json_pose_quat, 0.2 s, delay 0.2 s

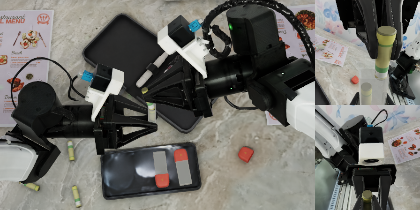R 259 1 239, -13 95 -27, 89 -1 -46, 9. L 233 7 174, 0 -100 0, -90 0 43, 25. Camera 3 -4 850, 36 0 -93, 0 -100 0
{"right": {"position": [0.259, 0.001, 0.239], "rotation": [0.540, -0.654, -0.454, -0.274], "gripper": 0.009}, "left": {"position": [0.233, 0.007, 0.174], "rotation": [0.598, 0.598, -0.378, 0.375], "gripper": 0.025}}

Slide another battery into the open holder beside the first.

{"right": {"position": [0.253, 0.001, 0.229], "rotation": [0.581, -0.629, -0.407, -0.317], "gripper": 0.000}, "left": {"position": [0.237, 0.010, 0.173], "rotation": [0.595, 0.605, -0.373, 0.376], "gripper": 0.000}}
